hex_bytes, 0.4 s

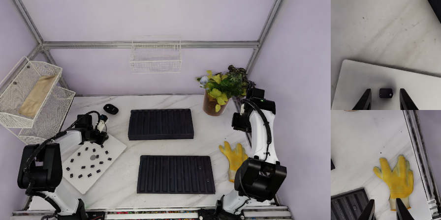R 347 692 459, 8 96 28, 96 0 -28, 27. L -340 866 515, 21 86 47, 91 1 -42, 33. Camera 905, 0 77 63, 100 0 0

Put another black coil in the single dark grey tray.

800800800800800800B688008008008027F67FDA3D
